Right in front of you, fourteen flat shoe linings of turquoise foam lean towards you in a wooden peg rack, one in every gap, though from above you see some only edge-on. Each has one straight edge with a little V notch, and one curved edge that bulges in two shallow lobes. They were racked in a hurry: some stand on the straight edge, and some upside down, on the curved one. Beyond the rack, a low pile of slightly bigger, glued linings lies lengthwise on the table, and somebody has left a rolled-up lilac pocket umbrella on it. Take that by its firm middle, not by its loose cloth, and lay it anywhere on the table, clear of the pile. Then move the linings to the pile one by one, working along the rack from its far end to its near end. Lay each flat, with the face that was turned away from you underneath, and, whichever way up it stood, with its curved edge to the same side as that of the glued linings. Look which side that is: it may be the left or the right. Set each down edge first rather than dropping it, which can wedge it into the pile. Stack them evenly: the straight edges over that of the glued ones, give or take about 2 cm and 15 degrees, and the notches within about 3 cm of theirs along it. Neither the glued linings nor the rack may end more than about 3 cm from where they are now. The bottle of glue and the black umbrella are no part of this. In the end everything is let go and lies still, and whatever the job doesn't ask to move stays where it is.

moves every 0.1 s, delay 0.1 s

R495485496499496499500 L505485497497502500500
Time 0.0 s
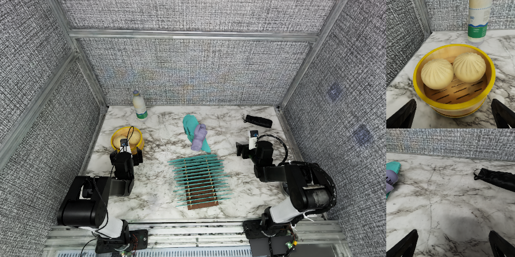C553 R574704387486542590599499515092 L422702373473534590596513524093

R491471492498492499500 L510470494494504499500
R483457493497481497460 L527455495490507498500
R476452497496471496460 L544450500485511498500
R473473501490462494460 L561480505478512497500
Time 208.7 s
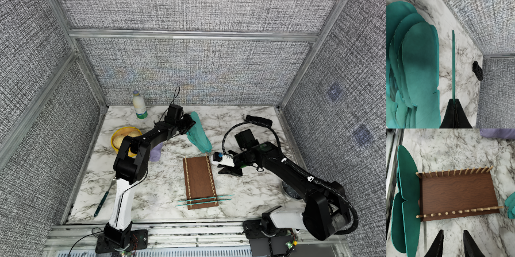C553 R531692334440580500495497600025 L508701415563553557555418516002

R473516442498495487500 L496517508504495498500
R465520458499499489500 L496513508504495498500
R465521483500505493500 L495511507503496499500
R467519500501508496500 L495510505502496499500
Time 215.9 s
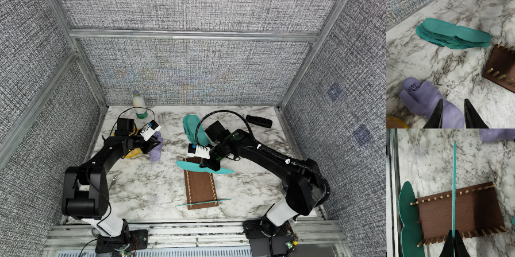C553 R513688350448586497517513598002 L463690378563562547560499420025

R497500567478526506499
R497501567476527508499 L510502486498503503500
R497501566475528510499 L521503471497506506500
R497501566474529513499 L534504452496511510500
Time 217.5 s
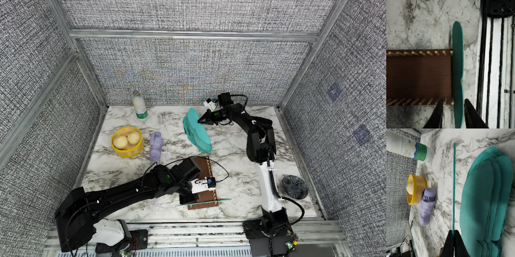C553 R512701417418556513557577528002 L514696311548588503508499400025

R495515501 L536518503501495507500
R495514499 L521509509502495503500
R495514498 L513502510503496501500
R496514497 L506499509503497500500
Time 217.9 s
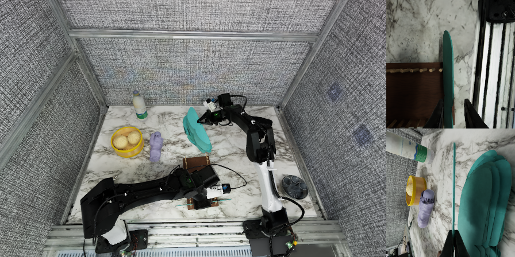C553 R512701418418555514557577530002 L522701310543590503510498401025

R496514497 L505499507503498501500
R496514497 L504499506
R496514497 L504500506
R496512497 L503500504
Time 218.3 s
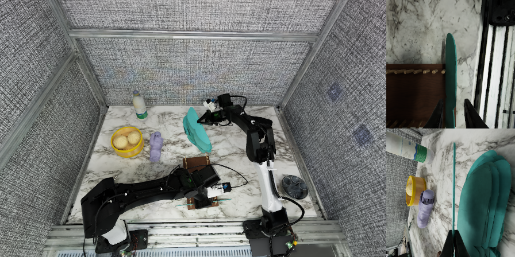C553 R512703418418555514557577529002 L523700312543590505512500401025

R498508498 L501502502
R499502499 L499502500
R499498500
R499497500
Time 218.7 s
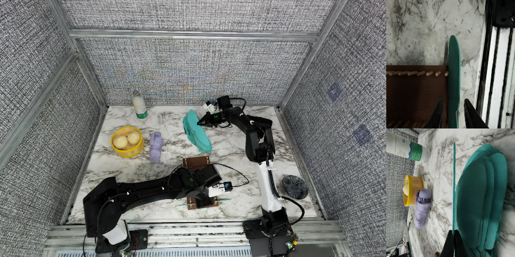C553 R512706418418556513557577528002 L524701313542590506512501401025

R500497500
R500497500
R499497500
R500497500
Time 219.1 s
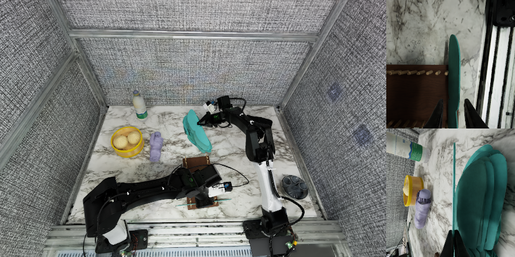C553 R512706418418556513557577528002 L523701312542591506512501401025

R500497500
R500497500
R500497500
R500493500501500500524 L502511499
R500488500502500500524 L504523498499499499500
R506481504503502501517 L503531500
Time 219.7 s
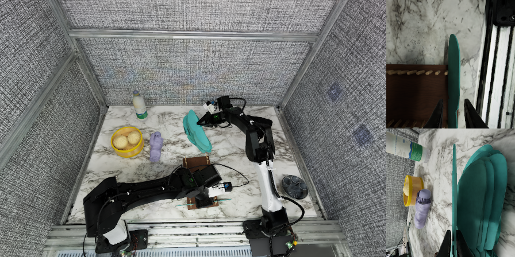C553 R512706418418555513557577528024 L524702312542590506512501401025

R513475508505503501500 L500536501
R526467514506506501500 L500529503
R536460520508508501500 L501520505
R551459502519500496500 L502512504501500498475
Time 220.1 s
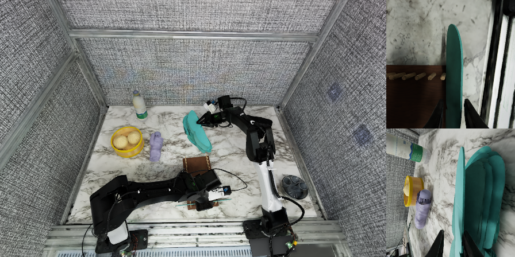C553 R515703420418555516557577528024 L524711312541591505512500401025

R558464479529490491500 L501508502500500498475
R560469456539480484500 L499502501500500499492
R558471448547473481500 L495500499
R559476446551470478500 L495488500
